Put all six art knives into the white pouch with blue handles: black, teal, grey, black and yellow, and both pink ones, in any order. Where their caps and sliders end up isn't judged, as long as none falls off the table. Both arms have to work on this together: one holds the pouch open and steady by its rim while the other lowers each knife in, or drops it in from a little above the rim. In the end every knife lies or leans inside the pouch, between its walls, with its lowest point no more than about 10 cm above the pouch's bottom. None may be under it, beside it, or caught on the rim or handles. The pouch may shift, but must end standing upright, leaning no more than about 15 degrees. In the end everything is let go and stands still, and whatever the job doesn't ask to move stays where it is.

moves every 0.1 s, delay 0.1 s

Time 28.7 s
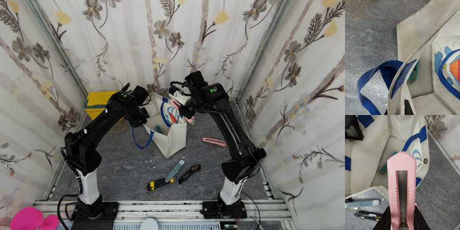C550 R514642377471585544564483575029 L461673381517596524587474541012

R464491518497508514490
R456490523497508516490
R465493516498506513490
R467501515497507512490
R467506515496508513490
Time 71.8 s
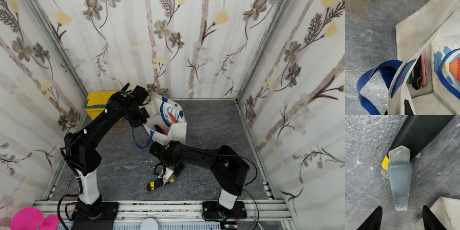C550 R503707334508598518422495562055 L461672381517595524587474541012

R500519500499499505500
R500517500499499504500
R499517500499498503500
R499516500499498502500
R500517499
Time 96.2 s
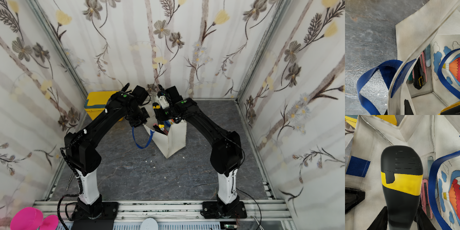C550 R485670388452579538583526550038 L461672381517595524587474541012

hold
hold
hold
R504488497
R507477495
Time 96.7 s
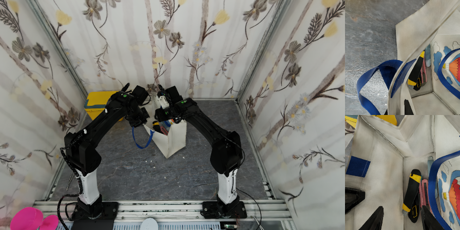C550 R485670388452579538583526550051 L461672381517595524587474541012

R511464491500500500508 L500500500500500500528
R515459488499500499508 L500500500500500500528
R517462486498501499505 L500500500500500500521
R519463483497501498511
R520464481496500498511
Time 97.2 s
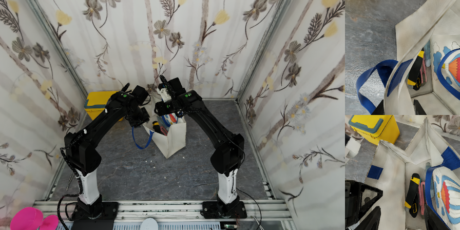C550 R487656388451577541582526551059 L461672381517595524587474541038

R518471482496500498506
R516478484496500498510 L499493498
R515488485494500496510 L498486496
R511496488494500496506 L496476494
R507504493494500497500 L494474490
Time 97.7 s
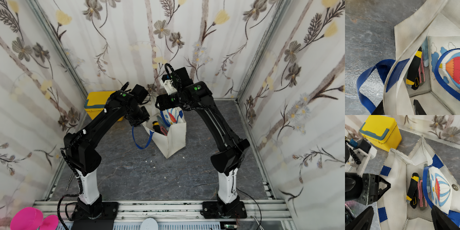C550 R492639384450575543582525551079 L461669382518595526587472541038

R505515494493500496500 L493477488497500502500
R504516497493500497500 L493488487496501503500
R503513499495500498500 L494493488496501503500
R503510499496500498500 L494498489496501503500
R502507499 L495496491497501502500
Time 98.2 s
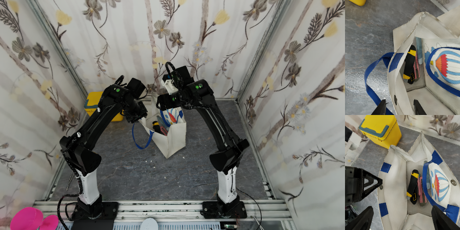C550 R493639382451578540582526550079 L460659380519594528586470541038

R501506499 L496495493
R500504500 L496494494
L496494494499501501500
L496496494
L497500494
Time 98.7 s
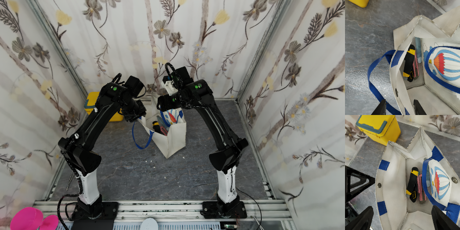C550 R493641382452579538583526550079 L460656379520594529586469540038

L497499495
L498501496
L498501496
L498502497
L498502497
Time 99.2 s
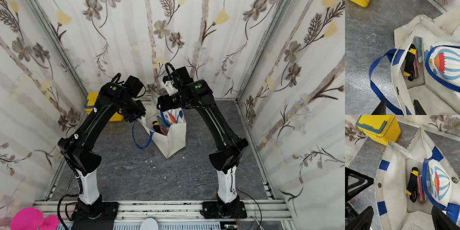C550 R493641382452579538583526550079 L459655378519594529586470541038

L499502498
L500501498
hold
hold
hold
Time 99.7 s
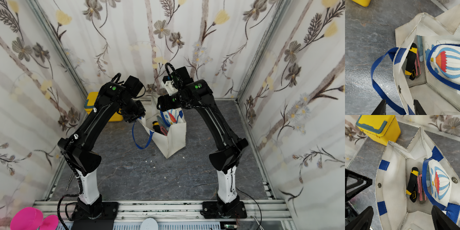C550 R493641382452579538583526550079 L459655377519594527587471540038

hold
hold
L500502501
hold
hold
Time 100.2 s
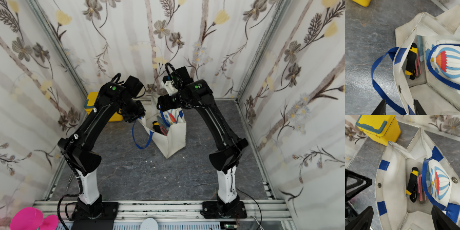C550 R493641382452579538583526550080 L459655377519594527587471540038

hold
hold
hold
hold
hold
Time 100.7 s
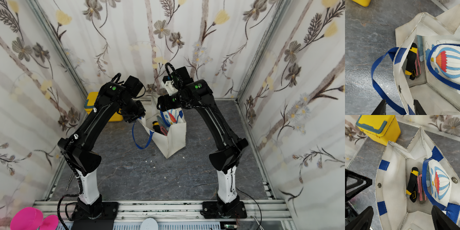C550 R493641382452579538583526550080 L459655377519594527587471540038

hold
hold
hold
hold
hold
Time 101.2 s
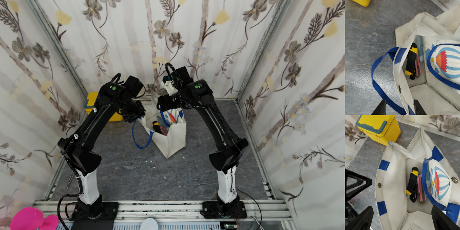C550 R493641382452579538583526550080 L459655377519594527587471540038

done
